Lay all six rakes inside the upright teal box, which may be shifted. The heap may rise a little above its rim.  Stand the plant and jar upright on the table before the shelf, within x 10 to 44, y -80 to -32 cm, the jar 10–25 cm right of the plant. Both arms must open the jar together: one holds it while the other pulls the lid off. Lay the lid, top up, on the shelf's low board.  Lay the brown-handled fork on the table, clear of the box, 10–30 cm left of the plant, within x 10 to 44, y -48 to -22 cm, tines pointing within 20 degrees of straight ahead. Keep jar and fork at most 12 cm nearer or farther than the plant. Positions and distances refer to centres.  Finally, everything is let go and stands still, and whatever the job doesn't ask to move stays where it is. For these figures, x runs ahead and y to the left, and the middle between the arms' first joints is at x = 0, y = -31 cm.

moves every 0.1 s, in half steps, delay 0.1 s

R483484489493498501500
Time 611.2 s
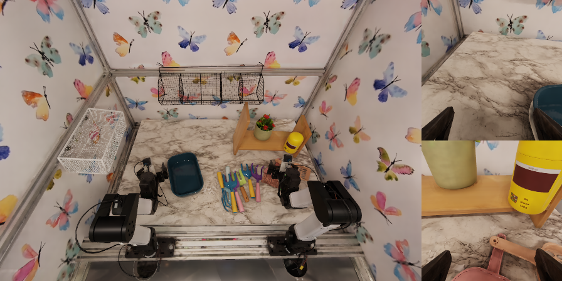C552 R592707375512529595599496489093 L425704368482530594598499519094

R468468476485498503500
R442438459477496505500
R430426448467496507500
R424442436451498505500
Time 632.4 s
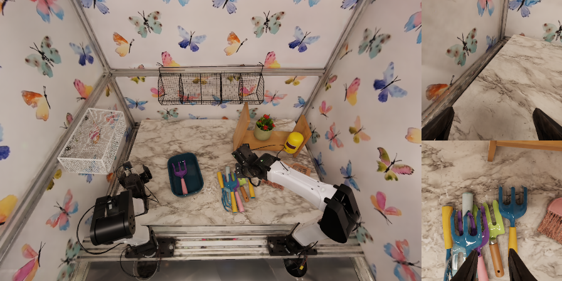C552 R540694355496588547600501505035 L400704362457529586590500545094

R550536484496494500500
R554552484496494500500
R540534494
R513526500506492506500
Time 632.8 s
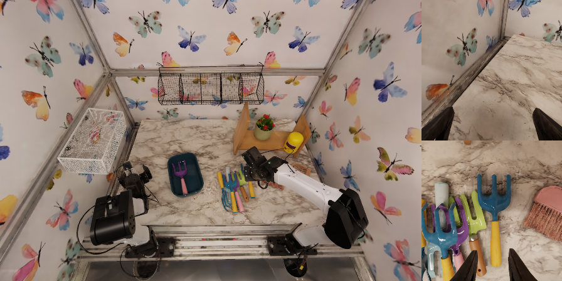C552 R551702352500591541600499503035 L400704362457529586590500545094

R496522507510492507500
R494528503508492507500
R494524503508494507500
R495520504507494504500
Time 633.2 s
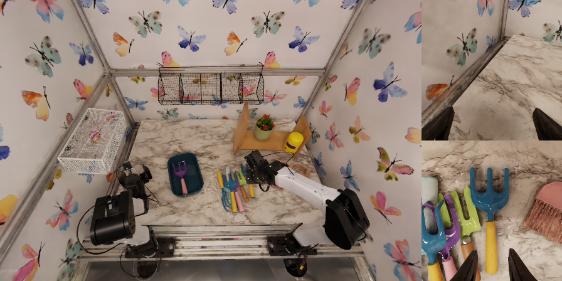C552 R552707352498591541600500504035 L400704362457529586590500545094

R497518505507494504500
R498518504505494503500
R499520502504496502500
R497522501
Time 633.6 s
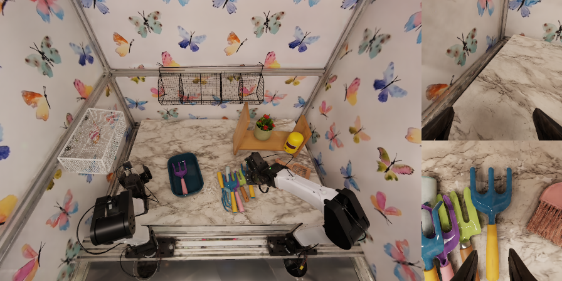C552 R552709352497590543600501505035 L400704362457529586590500545094

R497522501
R500518500
R500510500
R500506500504496502500
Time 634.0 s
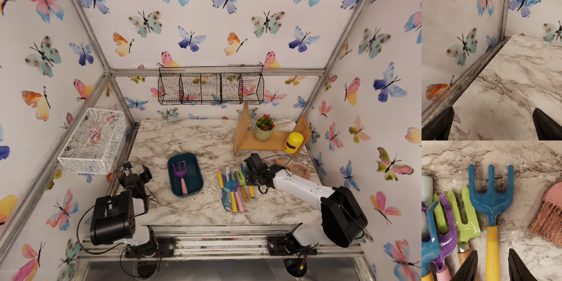C552 R552712352497590543600501505035 L400704362457529586590500545094

R499504497
R499504497
R500504496
hold
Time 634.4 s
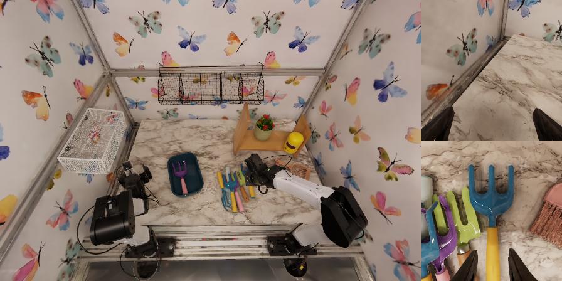C552 R552713352497590543600501505035 L400704362457529586590500545094

hold
R499494502
R498492504
R499494502
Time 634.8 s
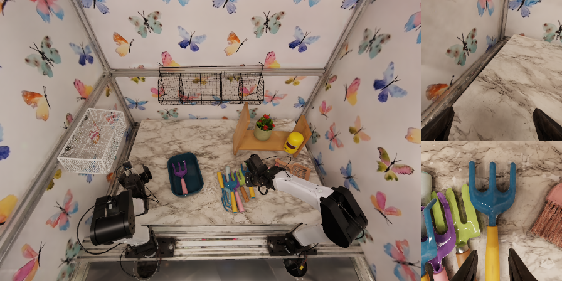C552 R552713352496590543600501506035 L400704362457529586590500545094

R500496500
hold
hold
hold
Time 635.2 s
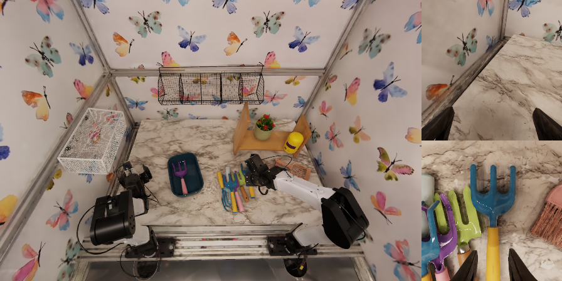C552 R551713352495590544600502507035 L400704362457529586590500545094

hold
R501520494
R502538488
R502552488
R500548496
R494540506
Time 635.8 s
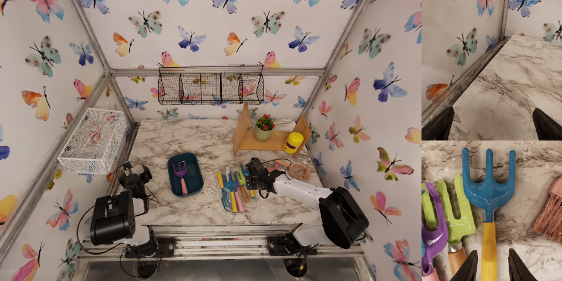C552 R553718350496590543600501507035 L400704362457529586590500545094

R493530510
R493528508
R494526506
R496528503
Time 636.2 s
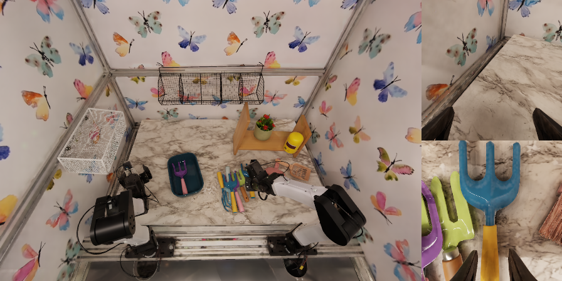C552 R553722350495589544600502507035 L400704362457529586589500545094

R497530501
R497530501
R497530501
R497526501
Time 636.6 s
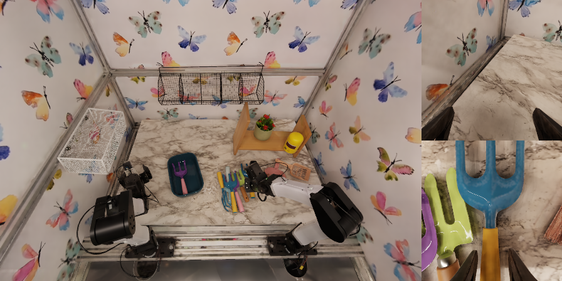C552 R552725350495589545600502507035 L400704362457529586589500545094

R499520502
R499514502
R499512502
R498512499
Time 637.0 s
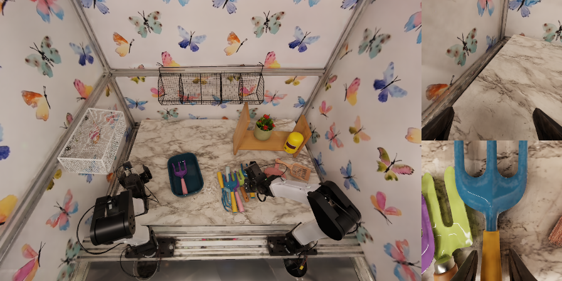C552 R552726351495589545600503507035 L400704362457529586589500545094

R499514497
R499510497
R500504500
hold
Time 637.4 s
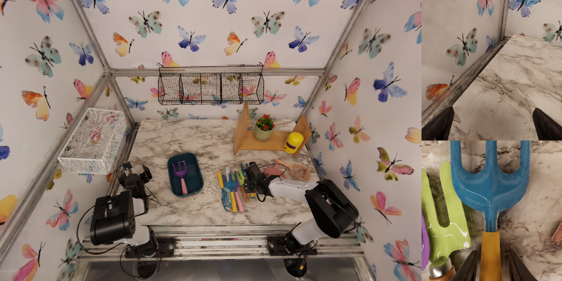C552 R552728350496590544600502507035 L400704362457529586589500545094

hold
hold
R499500502500500500465
R499500502500500500465
R499498502500500500480
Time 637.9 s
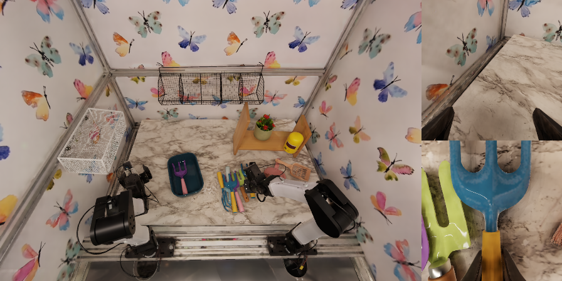C552 R552728350496590544600502507021 L400704362457529586589500545094

R499498502500500500480
R499498502500500500480
R499474502
R500448500
R500406500
R499370502
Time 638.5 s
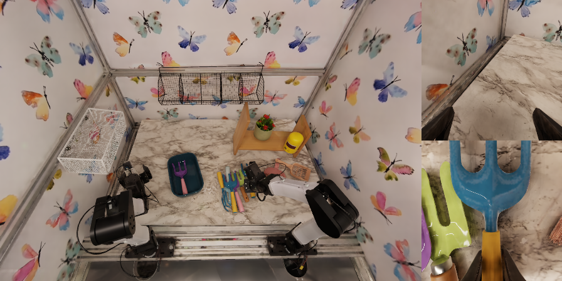C552 R552724351496590543600501506021 L400704362457529586589500545094

R494350499
R492352489
R475396479494496494490
R459434475492494493490
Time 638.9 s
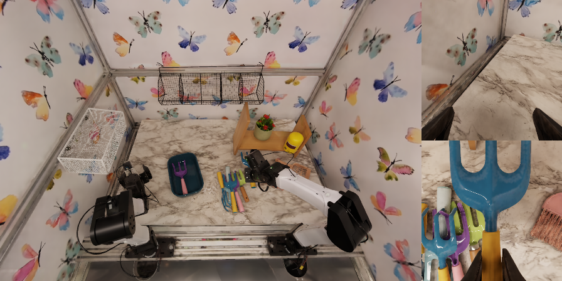C552 R548702354492588547600505507021 L400704362457529586589500545094

R447462476493494492490
R438484484493496492490
R432492495497498494490
R427492501500498496490
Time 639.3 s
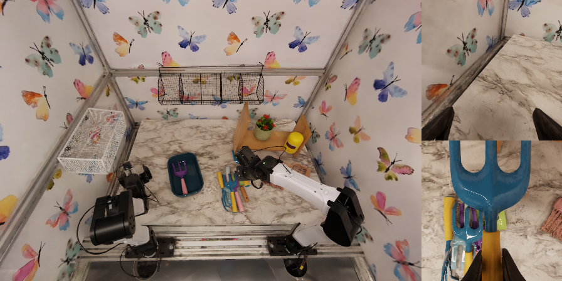C552 R535696351491590543599503514021 L400704362457529586589500545094

R451492503
R449490506505500498490
R443488508505500498490
R425488509505498498490
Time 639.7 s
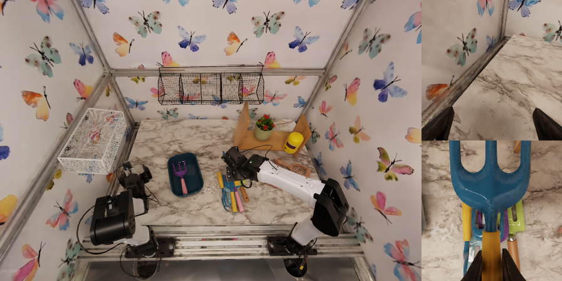C552 R526696351491590543599502516021 L400704362457529586589500545094

R443490508
R447490505505498498490
R444490506505498496490
R423490508506496497490
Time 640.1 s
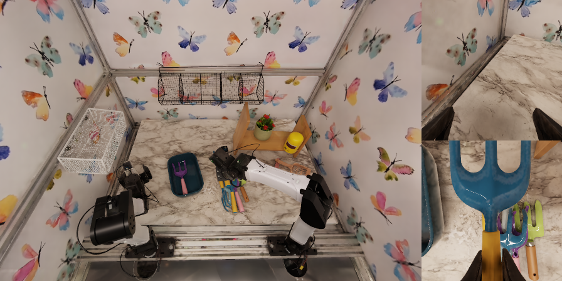C552 R515696352489590543598503518021 L400704362457529586589500545094

R443492505505496498490
R448494504504498497490
R446492507504498497490
R424488511505496498490
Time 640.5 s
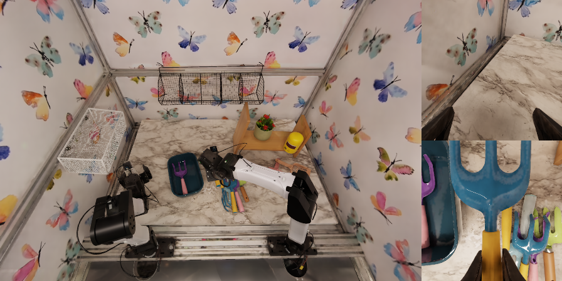C552 R503697353488589544598503522021 L400704362457529586589500545094

R443492503504496497490
R447496501503496495490
R446494503503496495490
R426494505505494496490
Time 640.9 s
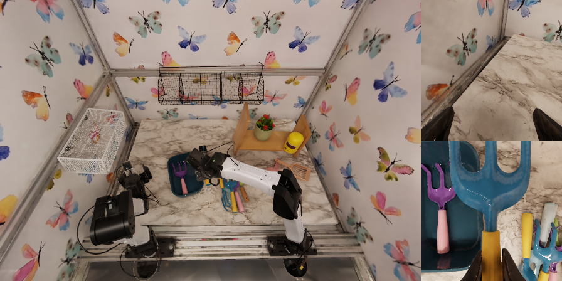C552 R491696354485589544597503525021 L400704362457529586589500545094

R449496502503496495490
R453508499501496494490
R452518501502496492490
R445520504503496495490
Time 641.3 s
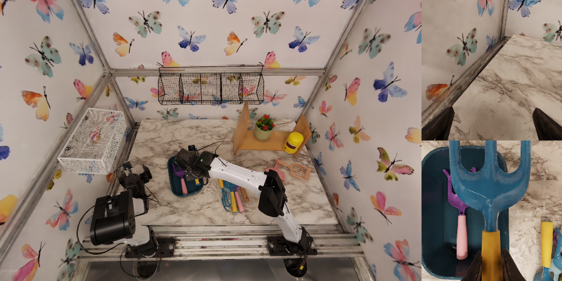C552 R478697355483588544596504528021 L400704362457529586589500545094

R459546500501496494490
R480568496498498492490
R494558499499500493490
R496566503498500495490
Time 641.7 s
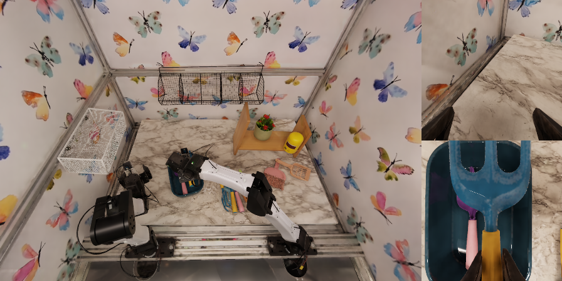C552 R472704354484589543595502531021 L400704362457529586589500545094

R498568504
R498570504
R498552504
R495544504499500502490
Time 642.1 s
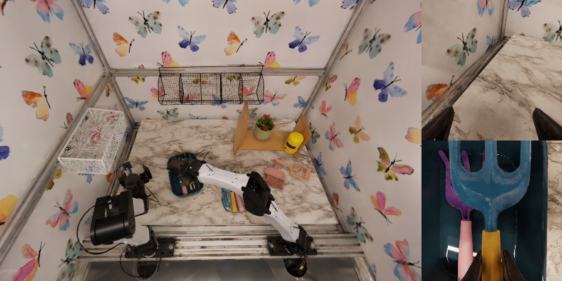C552 R472713354486590542595500531021 L400704362457529586589500545094

R494534506
R497536505
R501538503
R501536503
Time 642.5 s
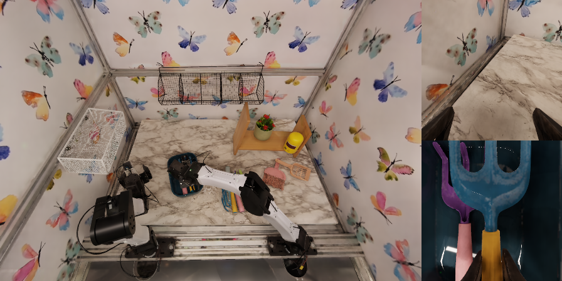C552 R472718354485590542595501531021 L400704362457529586589500545094

R501534503
R503530504496500498490
R504530502
R504530502
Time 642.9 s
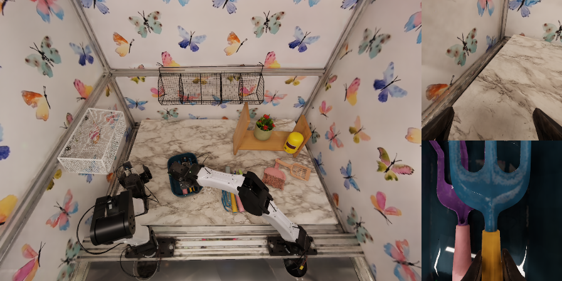C552 R471721354485590542595502531021 L400704362457529586589500545094

R504524500
R508524498
R511522497
R511522497496500495490
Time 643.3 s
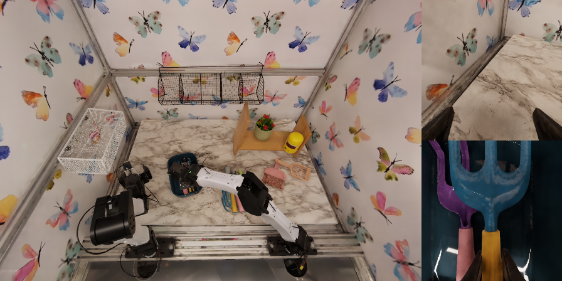C552 R470722354484589542595503531021 L400704362457529586589500545094

R511522497496500495490
R511522497496500495490
R511520497496500495490
R512518495497500494490
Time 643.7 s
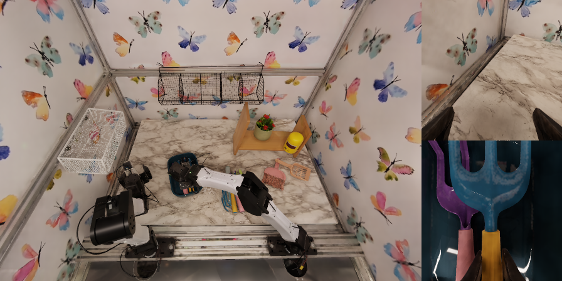C552 R470722355484589542595503531021 L400704362457529586589500545094

R509512496
R506504497
R506504497
R506504497
R506504497
R506504497
R505502498
R504502500
R503502499
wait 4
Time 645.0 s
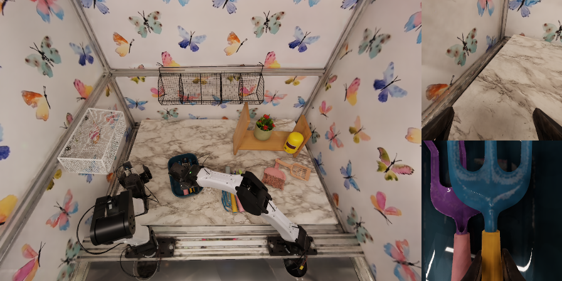C552 R471724354485590541595501530021 L400704362457529586589500545094

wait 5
R497498501499500502516
R497498501499500502516
R497496501499500502514
R487488507502500508500
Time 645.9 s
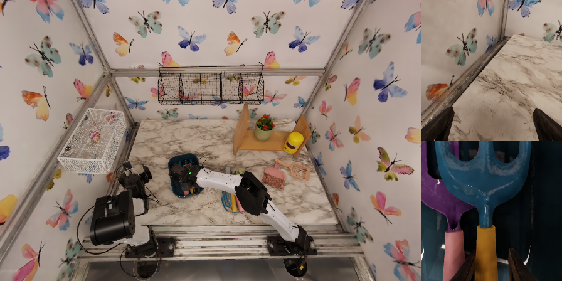C552 R474727353490592539595497531036 L400704362457529586589500545094

R484480509506500510500
R484480509506500510500
R485454508506500510500
R489430508507500508500
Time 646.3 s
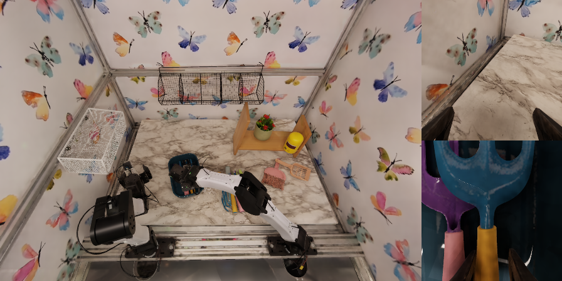C552 R473727353488591539595499531036 L400704362457529586589500545094

R492386507511500508500
R496348507514500508500
R513324500515502506500
R517356498513502505500
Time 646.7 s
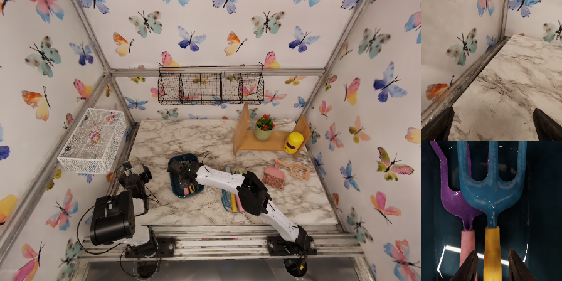C552 R471716355486590541595501530036 L400704362457529586589500545094

R530360487513502500500
R556406476508504498500
R577432467505508496500
R596448461504510497500
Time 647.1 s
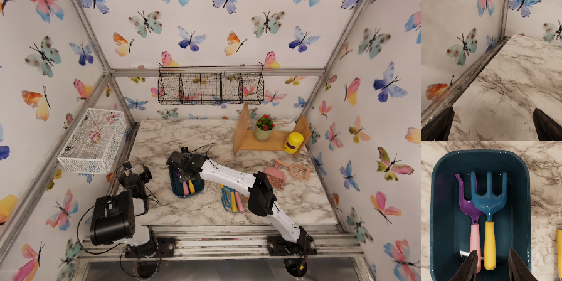C552 R474700354484588545595502530036 L400704362457529586589500545094

R567454477506508501500
R561464481507510504500
R561472483506512506500
R584480475504512502500
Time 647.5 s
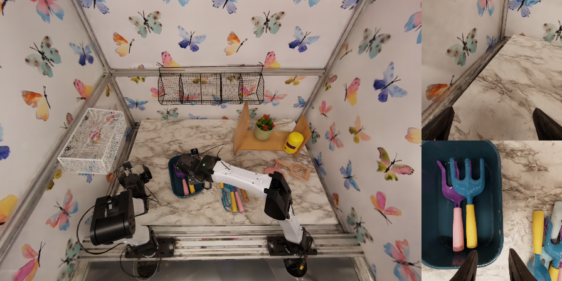C552 R486696348488589544596500527036 L400704362457529586589500545094

R563474484504510505500
R562468486507510508500
R567472486507512508500
R586480476503514504500
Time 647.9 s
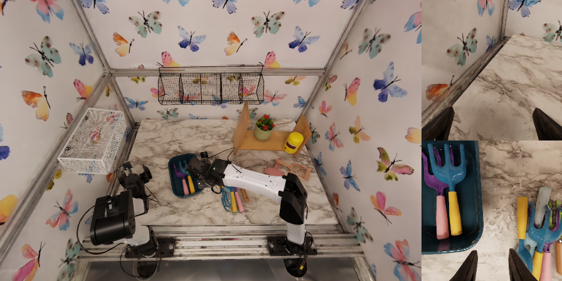C552 R499696343490590543597499523036 L400704362457529586589500545094

R565478485504512505500
R563480484503512506500
R571488479503512504500
R588494473501512503500
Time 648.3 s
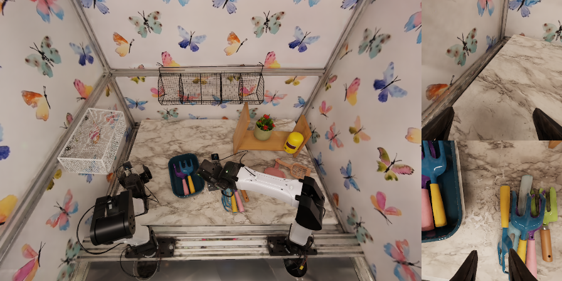C552 R508695340492590543598500519036 L400704362457529586589500545094

R568488480503510504500
R559508484503510504500
R553530483503508504500
R561550481501508503500
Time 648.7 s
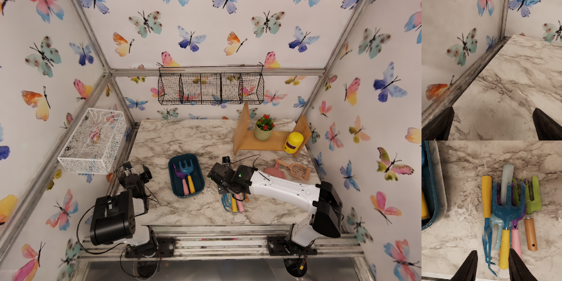C552 R519696337493590543599500515036 L400704362457529586589500545094

R544534485503508504500
R520526497505506507500
R501524503506504510500
R501532503505504507500
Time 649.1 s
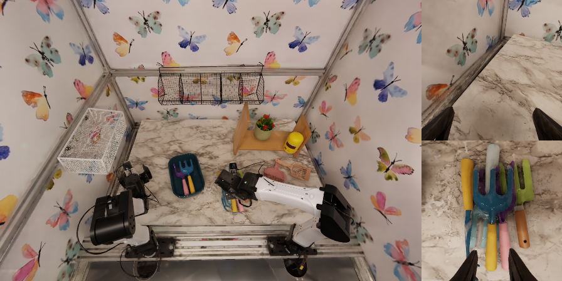C552 R526704334496591542599498513036 L400704362457529586589500545094

R504530502503504506500
R501524503503502506500
R501522503
R502520501
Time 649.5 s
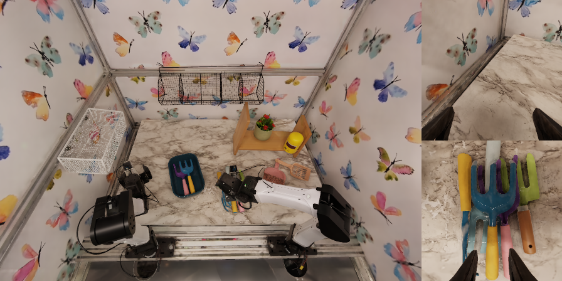C552 R526708334495590543599500512036 L400704362457529586589500545094

R504520502
R504522500
R505524498
R505520498
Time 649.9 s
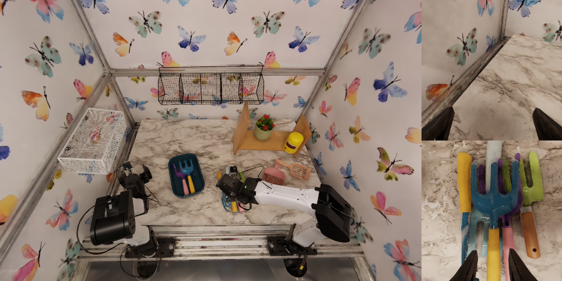C552 R526711334493590544599502512036 L400704362457529586589500545094

R505516498
R505512498
R505510498
R508510498
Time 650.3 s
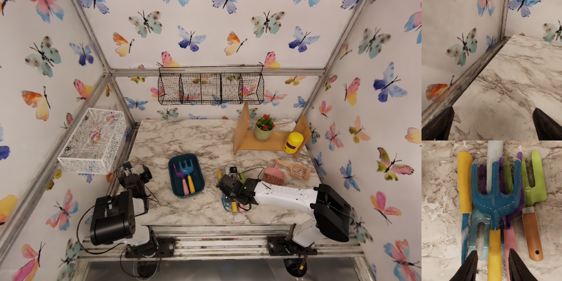C552 R525711334492589544599503512036 L400704362457529586589500545094

R508510498
R505506498
hold
hold
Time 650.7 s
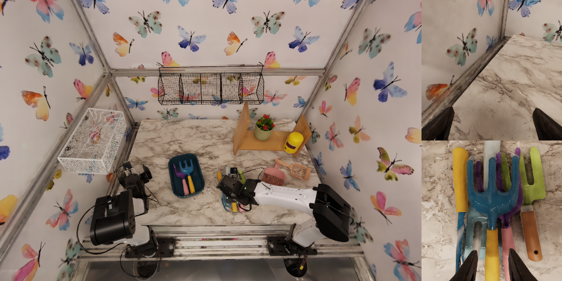C552 R526713334493590544599502511036 L400704362457529586589500545094

hold
R502508501500500509493
R503518504498500520493
R503532504497500526500
R490526506501498532500
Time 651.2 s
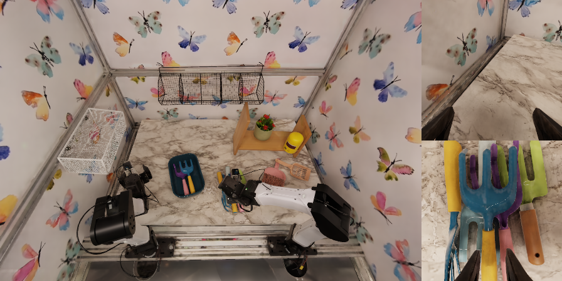C552 R530719333492591541599505509030 L400704362457530586589500545094

R476510510503496531500
R468504512506494526500
R469506511506494519500
R477510505505494512500
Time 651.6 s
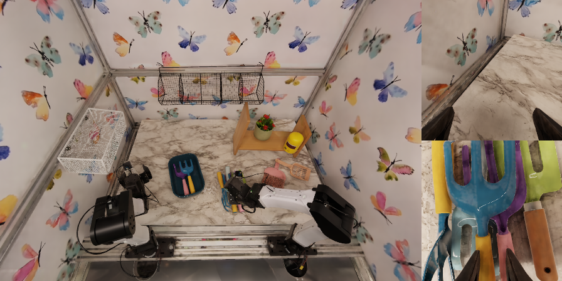C552 R528722334483589542599515509029 L400704362457530586589500545094

R484516500501496507500
R489518499
R491518500
R490514501
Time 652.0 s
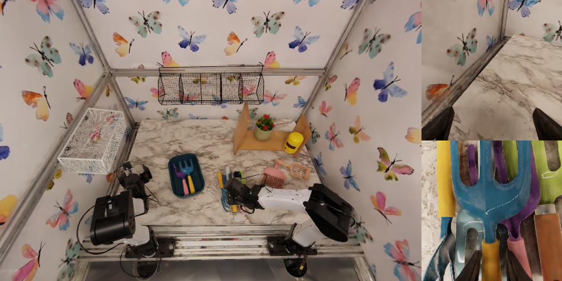C552 R527724335480589542598518510029 L400704362457530586589500545094

R491514500
R493508501
R496508498
R497508496
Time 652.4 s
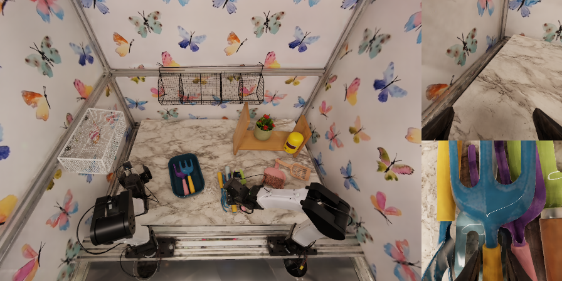C552 R526725335479588543598519510029 L400704362457530586589500545094

R498508495
R500508496
R500508496
R501508494
R501508494
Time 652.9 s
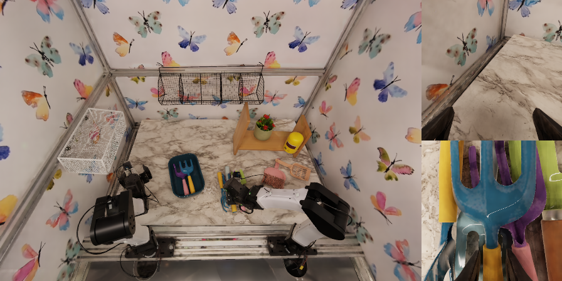C552 R525725336478587543598520510029 L400704362457530586589500545094

R503508495
R503508495
R504508493499498497471
R504508493499498497471
